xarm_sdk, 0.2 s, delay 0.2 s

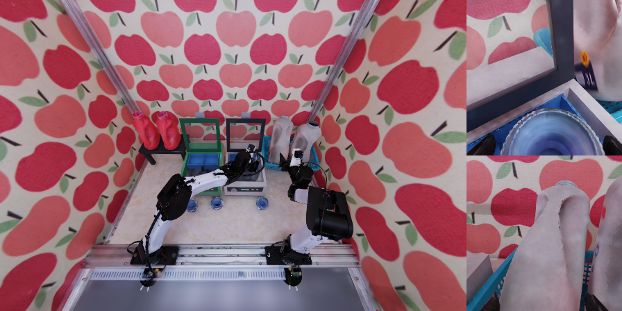R 446 -357 197, 100 8 2, 8 -100 -1, 68. L 456 -161 157, 78 -49 -40, -53 -85 -1, 86. Camera -52 -55 797, 64 0 -77, 0 -100 0
right.set_servo_cartesian([446.2, -357.4, 196.7, -18.7, -89.0, -156.5])
right.set_gripper_position(610)
left.set_servo_cartesian([456.3, -160.7, 156.9, -179.3, -66.7, -33.0])
left.set_gripper_position(772)

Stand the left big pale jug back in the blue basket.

right.set_servo_cartesian([446.2, -357.5, 193.9, -46.1, -89.5, -129.6])
right.set_gripper_position(612)
left.set_servo_cartesian([455.9, -161.8, 158.5, -179.4, -66.7, -33.0])
left.set_gripper_position(781)
